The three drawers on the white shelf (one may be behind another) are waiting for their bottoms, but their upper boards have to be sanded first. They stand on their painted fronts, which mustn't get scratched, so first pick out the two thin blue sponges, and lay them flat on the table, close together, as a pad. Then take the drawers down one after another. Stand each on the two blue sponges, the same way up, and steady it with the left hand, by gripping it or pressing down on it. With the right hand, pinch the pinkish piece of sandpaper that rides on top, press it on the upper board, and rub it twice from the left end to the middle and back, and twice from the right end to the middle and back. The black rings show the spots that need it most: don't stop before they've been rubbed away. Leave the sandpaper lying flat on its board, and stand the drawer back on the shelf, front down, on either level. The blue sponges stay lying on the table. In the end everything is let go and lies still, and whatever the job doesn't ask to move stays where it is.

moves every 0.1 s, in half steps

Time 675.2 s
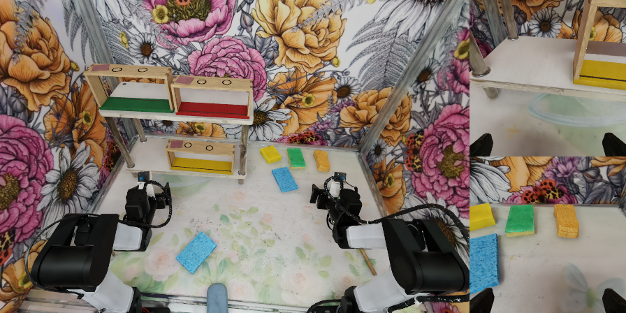C546 R595675383510532594600497491095 L434674380492525596600499508094

R486516501488494499500 L515516479488508503500
R474534499476490499500 L528534461478518503500
R452542506462482498500 L546544424466528506500
R433538515458474498500 L561544401460538508500
R411532525452468498500 L578544372452546510500
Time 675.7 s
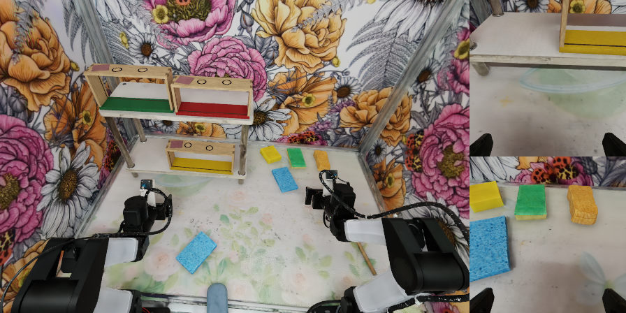C546 R588679385503546589600497499095 L439678369502539592600501498094

R403538523444464497500 L585552354446550511500
R403542523444464497500 L586558339443552513500
R407542521446464495500 L580566332439552515500
R427542520458472496500 L576566334439548515500
R439540523468478496500 L570562336441546517500
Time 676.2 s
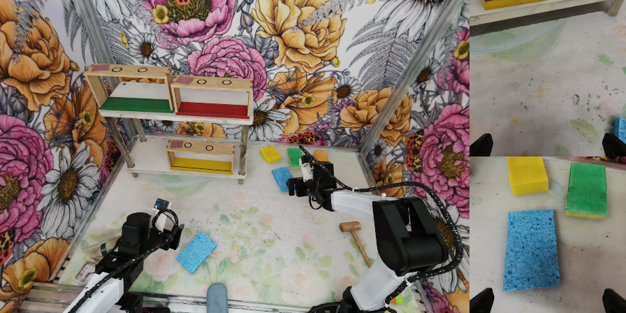C546 R571683394486567573598498520095 L456680343526558577594503466094

R459544520480484497500 L569542354449544515500
R471544519488490497500 L560516377461538514500
R483534513492494498500 L552510411472528509500
R487522511496496498500 L545510440484520503500
R489502513 L531518470490510501500
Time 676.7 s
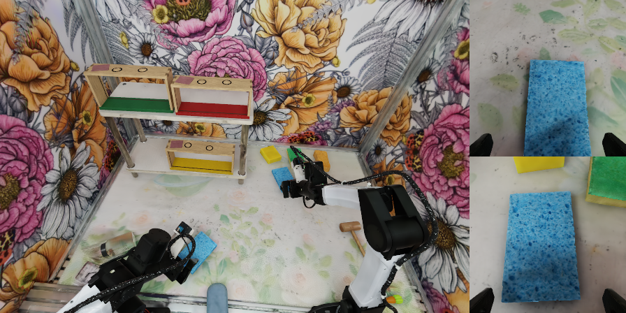C546 R568691395485573566597499524095 L471684323542572555580500440094

R489494513 L522524493496504498500
R489490513 L510530499496500502500
R489492511 L504532500496500502500
R491492510 L504512504
R491492510 L504500506
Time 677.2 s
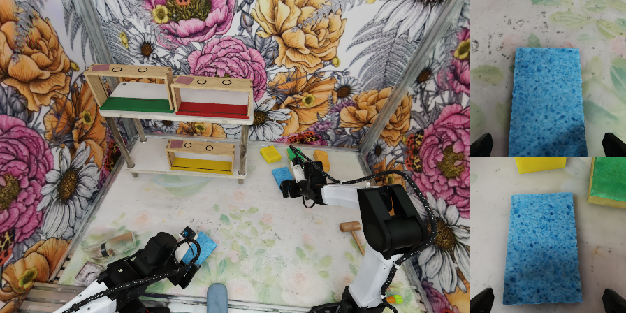C546 R567691396484573566597499524095 L473689320542576551578499438094

R493492510 L504496506
R494496506 L502498504
L502498504
hold
hold
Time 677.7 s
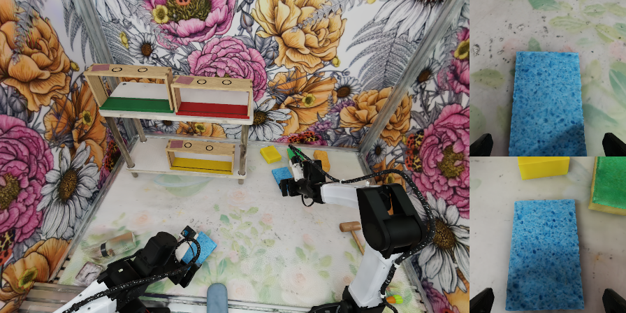C546 R566690397484573567597499525095 L473689321542575551578499438094

hold
hold
hold
R494504504500496502500 L508502510502500498500
R489506511502492502500 L515504521506500496500
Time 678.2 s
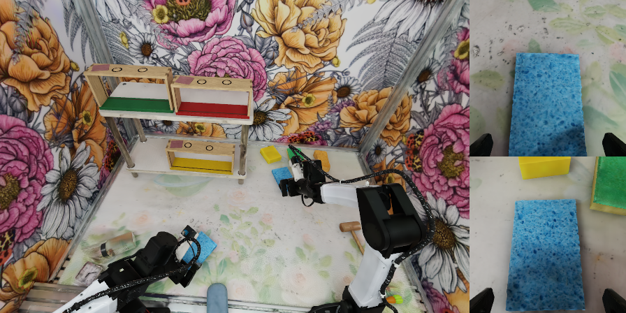C546 R566691397484573567597499525095 L473689321542574552578499438094

R489512515502494502500 L517510523506500496500
R493516516 L515512521506500496500
R495518516 L513512519506500496500
R497518514 L513514517506500496500
R497514512 L507514512504500498500
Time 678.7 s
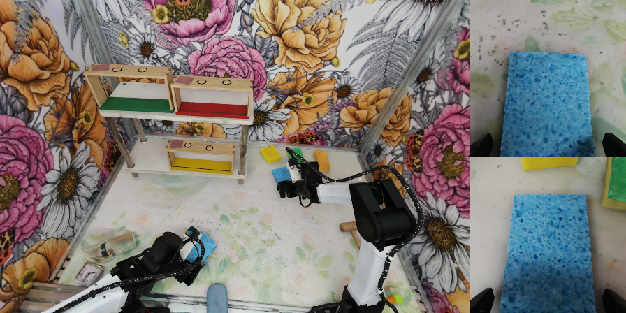C546 R565696399482573565596499528095 L475695324542575551578499438094

R497508510502500500500 L504512508502500500500
R498502508 L502504506
R498502506 L502500506
R500502502502500500486 L502500504502500498486
R500500502502500500486 L502498504502500500486
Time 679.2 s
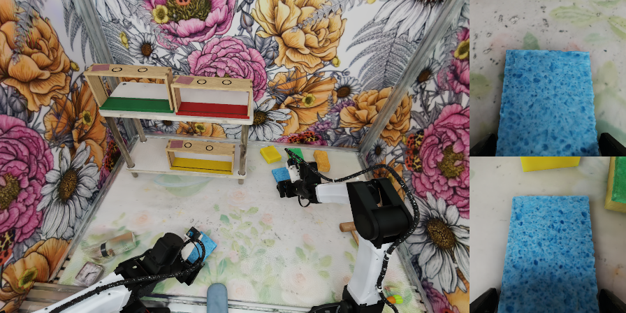C546 R565697400482573566596499528085 L475697324542575551578499438085

R502502500500500500492 L500498502502500500492
hold
hold
hold
R502502500500500500482 L500500500500500500482
R502502500500500500482 L500500500500500500482
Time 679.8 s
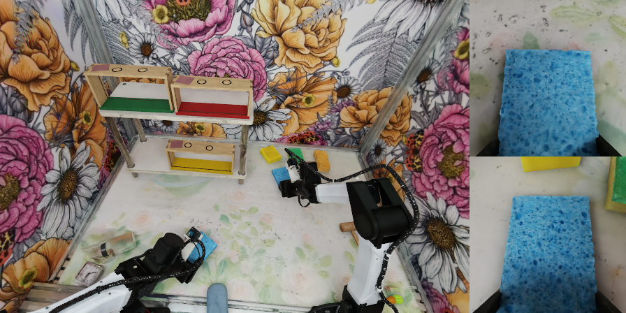C546 R564697400481573566596499528069 L475697324542575551578499438069

R502502500500500500490 L500500500500500500490
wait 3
R502500498500500500507 L500500500500500500506
R500502498
hold
hold
R502486494496502500500 L496484496498498502500
R503472488492502498500 L492468494494498504500
R498444466494496500500 L524434509498504502500
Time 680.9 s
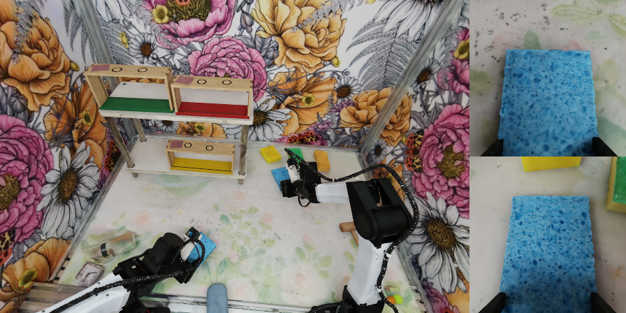C546 R564697400481573566596499528066 L475696324541576551579499438067

R495418446496490500500 L562406529504512496500
R490416422502464502500 L598420541506540494500
R487438403504440504500 L610454542506564496500
R494478380500418502500 L614480546504584498500
R507502369496404500500 L619480554506594494500
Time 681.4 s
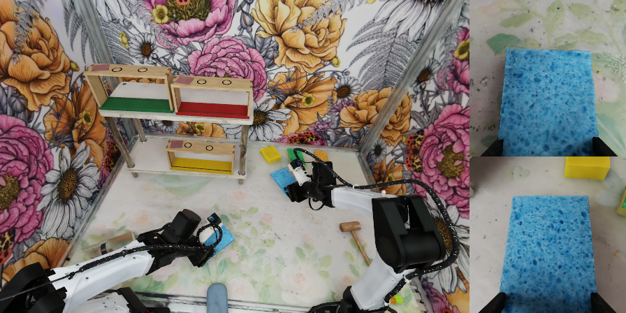C546 R565686386463572559585499553066 L491689332551579535560497420067

R511502363498396502500 L619470560509594488500
R509494357500392504500 L613470558509590488500
R507492359500396504500 L599476549507580490500
R505488364498402506500 L584482540504572492500
R504480382498410506500 L572492530500556494500
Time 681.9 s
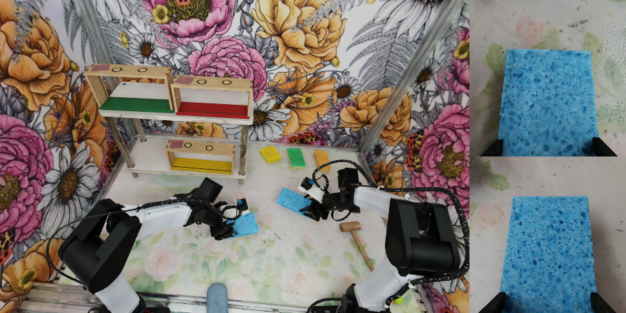C546 R572686367440573532543496590066 L510687347564576511518499402067

R506486390496418506500 L563500523498544496500
R505494396490428506500 L555510509496530496500
R503496402486438509500 L552516499494520496500
R492498422486454509500 L539514486494516496500
R483500437486466509500 L533508482494512496500
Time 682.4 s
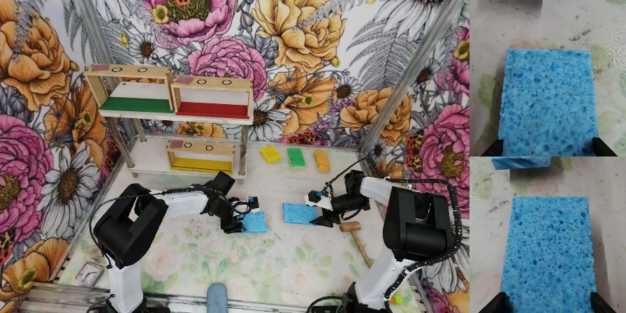C546 R576687358433574510506492600066 L518691351564577503506498400067

R469506449484480509500 L523496489496510494500
R462512458484490509500 L520490495498508494500
R462510460482494509500 L518488497498508494500
R466510458480496509500 L516490495498508494500
R476502463480500509500 L514490493496506494500
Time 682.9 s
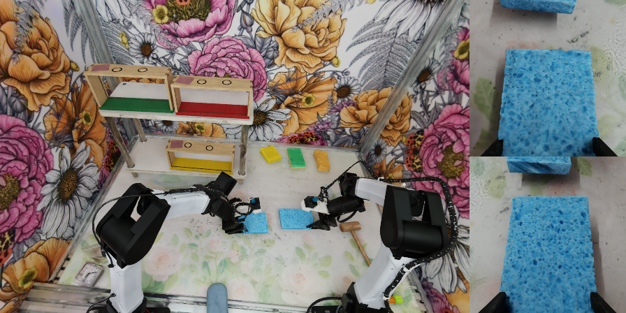C546 R572690356433574505498491600066 L519691351564576502505498400067

R482498465478502509500 L514492491496508494500
R482498465478502509500 L512492493496506496500
R482498463478502509500 L508496492496506498500
R482496463478502509500 L502500492
R484496463478502509500 L498504492
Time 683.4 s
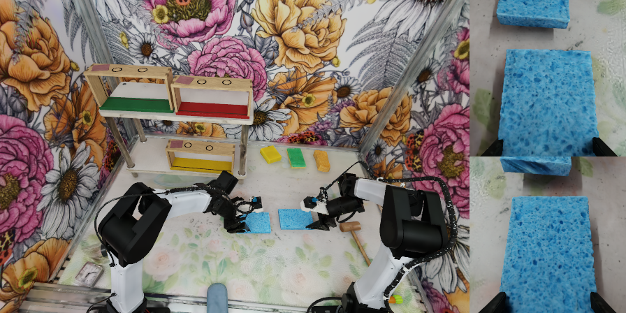C546 R572690355432573505498491600066 L521690351567575499502497400067

R486496465478502507500 L498504496
R488496471482502505500 L498502498
R493496476486502505500
R495498484490502503500
R500498492
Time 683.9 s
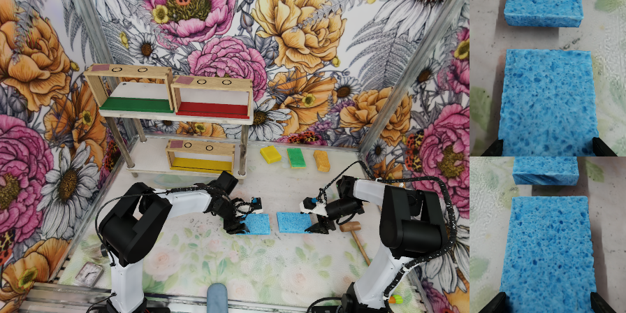C546 R570690351430571500499499600066 L521691350566575498502496400067

hold
hold
hold
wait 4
R492510506504498500500 L512508505504496498500
R483522513506498500500 L522516509504494498500
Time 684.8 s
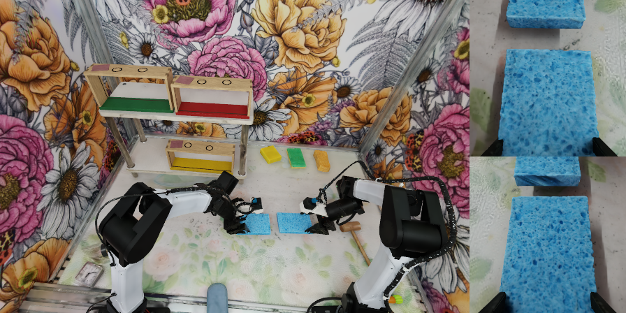C546 R569690351430571499499500600066 L522690350567575498501497400067

R481530511504496500500 L522526507504494498500
R482532509 L514536505
R490526508 L502534506500494502500
R496520506502500500500 L494534504498494504500
R496514506504500500529 L490530501498494504528
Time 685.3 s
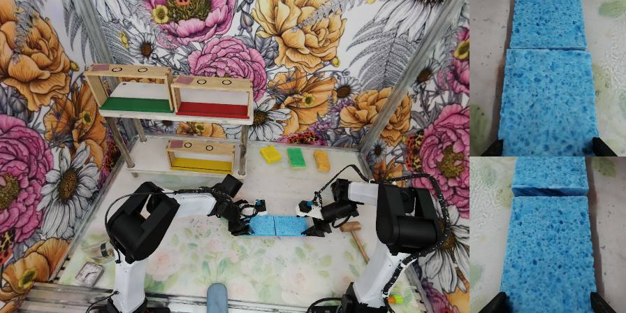C546 R567695351430571498498501600072 L525694350568574499501498400072

R496510506504498500529 L490524499498494504528
R496506506504498500516 L490520501498494504516
R496504508 L490518501498494504500
R496504506 L490518501498494504500
R496504506 L490518501498494504500
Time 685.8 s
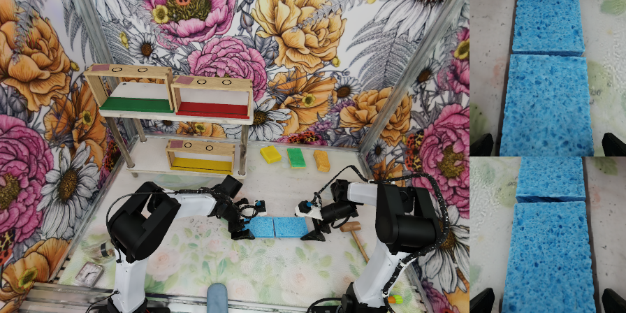C546 R567695351430572498497501600094 L525695350567574499501497400093

R498502506 L492516500498496504500
R498502504 L494512500
L496506500
L496502500
hold
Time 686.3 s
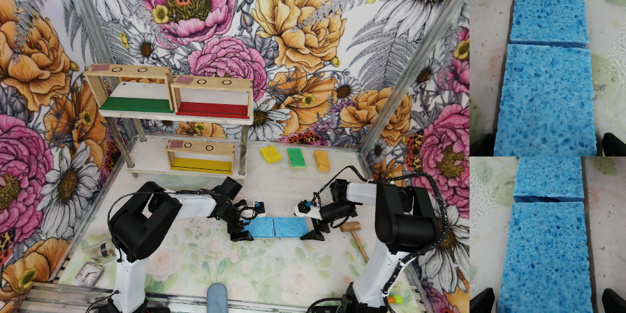C546 R567696351430572498497500600094 L524697350566575499503497400093

hold
hold
R503476490494500500500 L492482492498500502500
R507454480488500501500 L483466487494502504500
R519418483488504499500 L478428493496498502500
R530388490490508497500 L474390501500496500500
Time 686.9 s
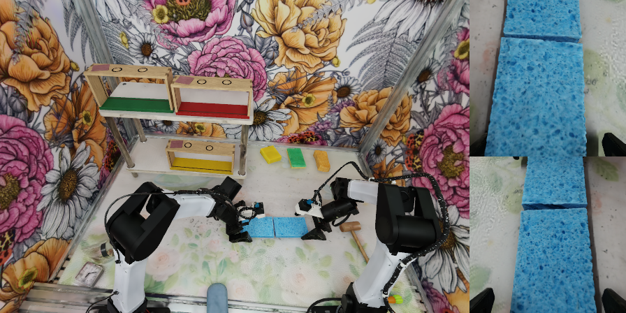C546 R567691350430571495498505600094 L522695348564577497504493400094

R544388498487528485500 L456368534515480487500
R556404497479546475500 L441362561527464477500
R565430485466566466500 L402390575531444470500
R573444484458580460500 L380420580532432468500
R579450484458588456500 L366434585532424466500
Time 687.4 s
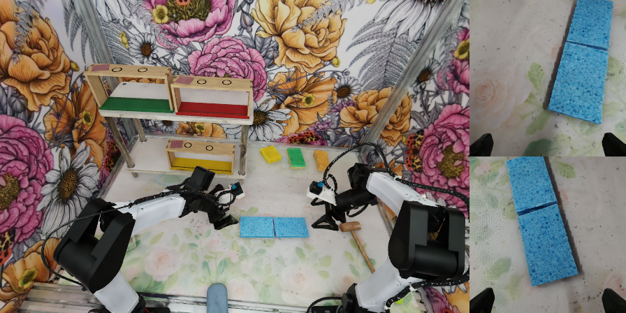C546 R576674351440580507529514595094 L504678358569567527533504406094

R581448486458592454500 L364428591538422464500
R583446484460592454500 L365416595542422462500
R585444484460594452500 L363410595546422462500
R587444482462594452470 L361408593546422464460
R585442480464592452470 L358410587548422466460
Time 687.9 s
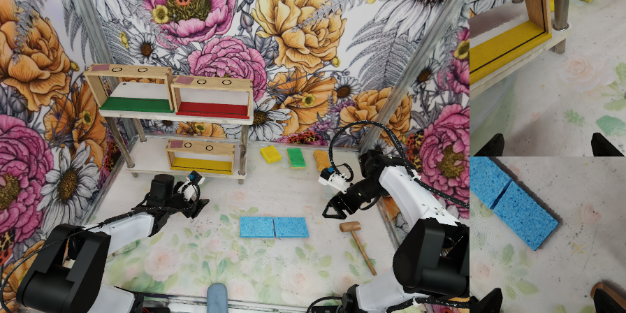C546 R586665351464593511571520567080 L478675370556551565573508432075

R579444478468584456485 L366412581547428470476
R573444478472578457500 L372414573545432472500
R565454481474570463500 L385420566541440474500
R559462485474562465500 L395434557535444478500
R551468487479552471500 L410450547529454483500
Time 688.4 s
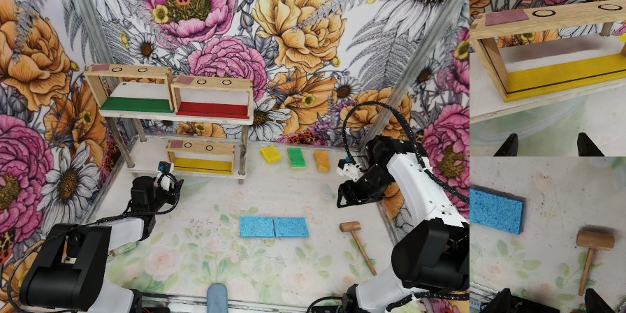C546 R597656350487599505596512525065 L454668383528532591595504470051

R546468490483544473500 L422454538525460485500
R538472490489534477500 L436456531523468489500
R534474494491528478500 L447460527522474491500
R526480497495518482500 L463464522518482493500
R522482501497512486500 L473466517516488495500
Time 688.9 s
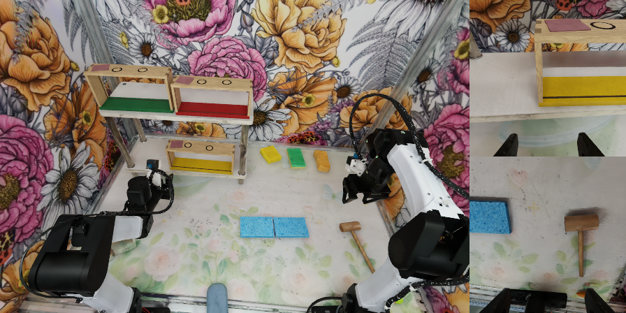C546 R601652350496600499600504504065 L443667387511525596599499489051

R518486497499506488500 L483464513514492497500
R518488497499504488500 L487462513514494499500
R516488495499504490500 L491464510514494501500
R516488495501502490500 L491464510514496501500
R516488497501502490500 L491464510514496501500
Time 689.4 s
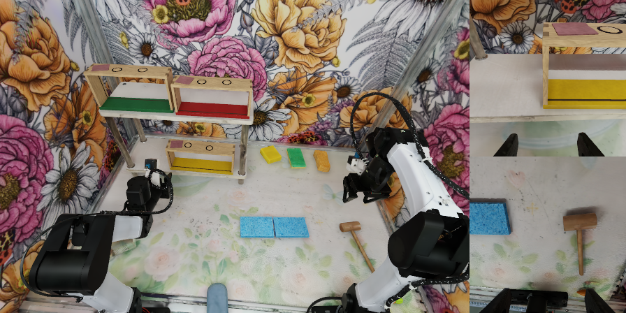C546 R601651350497600498600503502065 L442666388509524597600498491051

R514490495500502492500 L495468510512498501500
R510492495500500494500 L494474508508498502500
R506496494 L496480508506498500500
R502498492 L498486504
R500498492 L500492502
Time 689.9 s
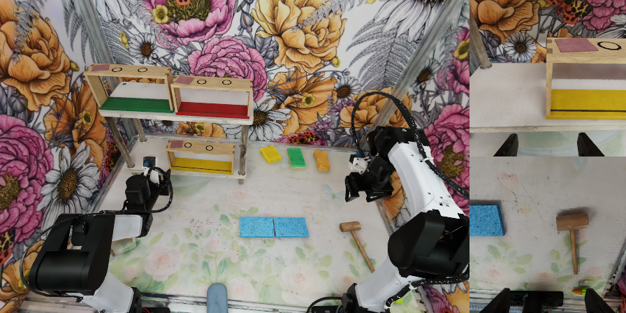C546 R603651351501600499600499502065 L441663389508519598600499492051

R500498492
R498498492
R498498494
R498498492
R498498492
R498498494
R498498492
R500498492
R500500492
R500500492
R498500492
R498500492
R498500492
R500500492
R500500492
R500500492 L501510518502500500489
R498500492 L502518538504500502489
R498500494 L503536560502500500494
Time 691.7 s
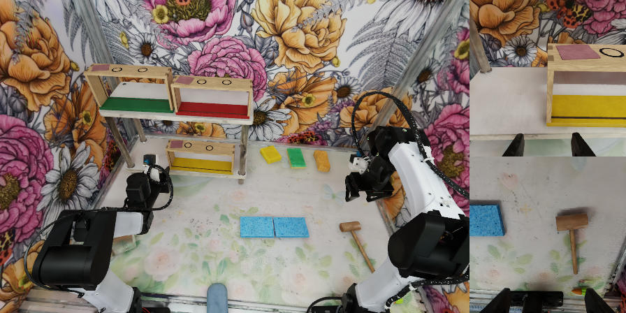C546 R603650351501600500600499502065 L441662391508518598600499492041

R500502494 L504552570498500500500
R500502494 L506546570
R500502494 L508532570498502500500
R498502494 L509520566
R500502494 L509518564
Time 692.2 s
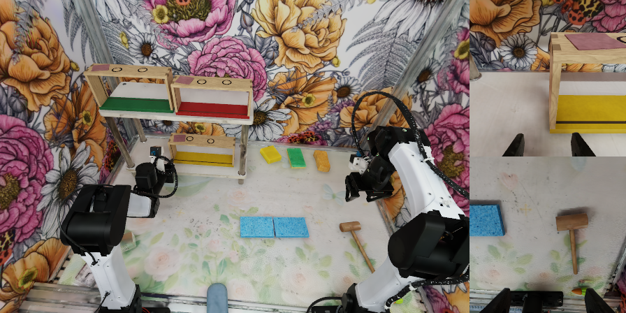C546 R603650351501600500600499502065 L441667407507517598600499493041

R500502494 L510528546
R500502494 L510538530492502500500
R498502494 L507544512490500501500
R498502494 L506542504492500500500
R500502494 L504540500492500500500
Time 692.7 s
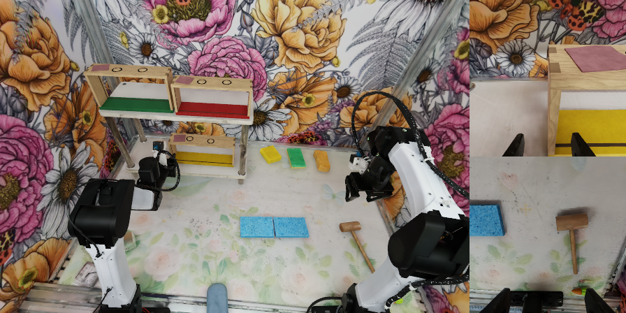C546 R603650351501600500600499502065 L442667413508516598600499492041

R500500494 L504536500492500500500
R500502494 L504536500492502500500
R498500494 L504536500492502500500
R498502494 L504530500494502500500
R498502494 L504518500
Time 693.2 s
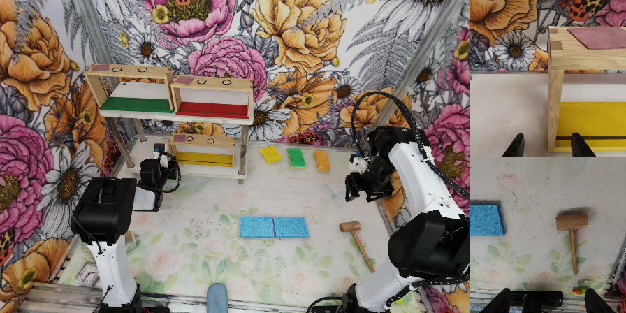C546 R603650351501600500600499502065 L442671413508519598600499492041

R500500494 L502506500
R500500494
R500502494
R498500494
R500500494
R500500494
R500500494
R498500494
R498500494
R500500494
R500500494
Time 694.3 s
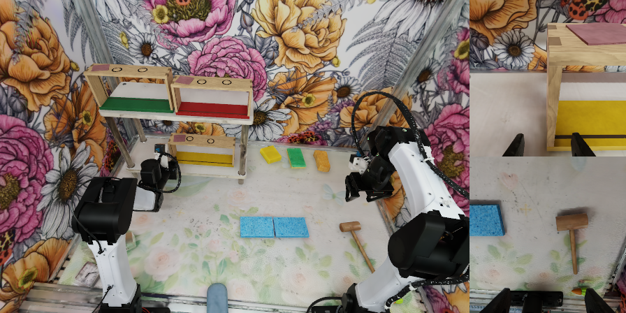C546 R603650351501600500600499502065 L443671413508519598600499492041

R500500494
R498500494
R498500494
R500500494
R500500494
R500500494
R498500494 L501504514498498500500
R498500494 L501506528496496500500
R500500494 L502502544
R500500494 L503498550
R500500494 L502498538498496500500
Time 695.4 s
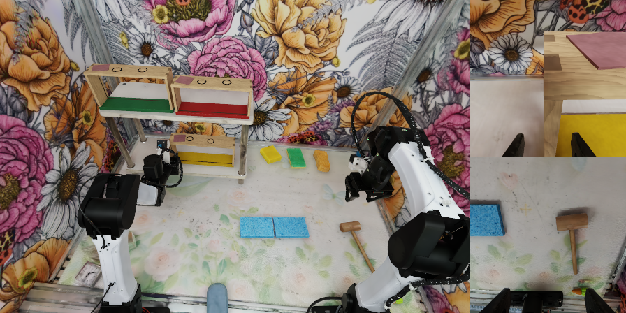C546 R603650351501600499600499502065 L444671419509518598600499491041

R498500494 L501502526
R498500492 L499506512496496500500
R500500492 L498506506496496500500
R500500492 L498504504
R500500492 L498502504
R498500494 L498502504
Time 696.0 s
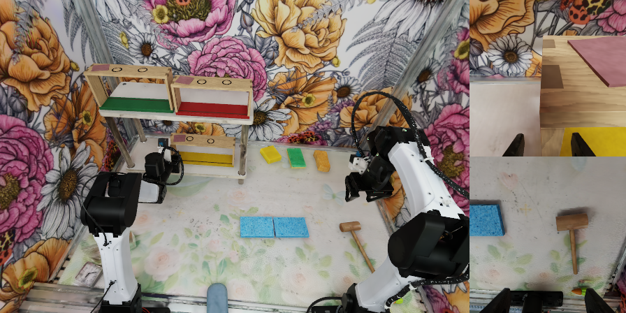C546 R603650351501600499600499502065 L444671421508518598600499492041

R498500492 L498502504
R498500492 L498502504
R500500492 L498502502
R500500492
R500500492
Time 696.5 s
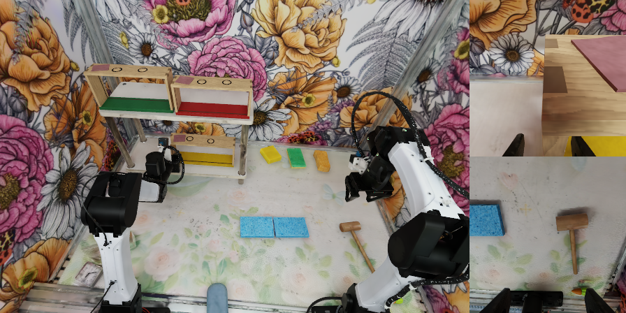C546 R603650351501600499600499502065 L444671421507519598600499493041

R498500492
R498500494
R498500494
R500500492
R500500492
R500500494
R498500494
R498500494
R500500494
R500500492
R500500492
R498500494
R498500494
R500500492
R500500492
R500500494 L500498502500500500460
R498500494 L500498500500500500460
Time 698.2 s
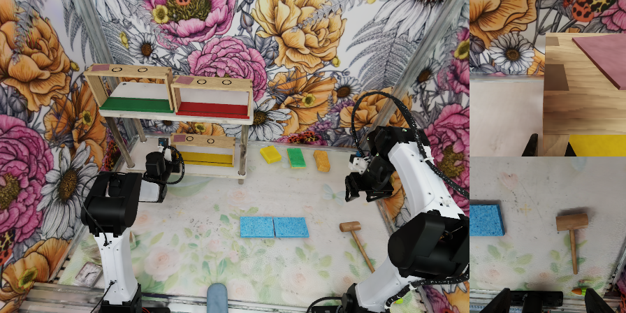C546 R603650351501600499600499502065 L444671421507520598600499493012

R498500494 L500498502500500500483
R500500494 L498498500500500500495
R500500494 L498500500500500500495
R500500494 L498498500500500500495
R498500494 L500456502508498498495
R498500494 L500414504514498493495
R500500494 L497398474516498493495
R500500494 L493384440520498493495
